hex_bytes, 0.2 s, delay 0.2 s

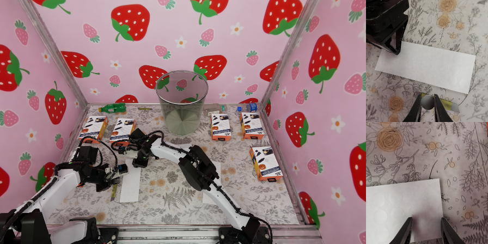R -237 868 446, -50 87 4, 8 0 100, 41. L -297 811 328, 41 89 22, 27 11 -96, 18. Camera 885, 0 77 63, 100 0 0

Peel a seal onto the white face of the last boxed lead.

8007FF8008008008008FA7D053E7C085C7DE669DB9
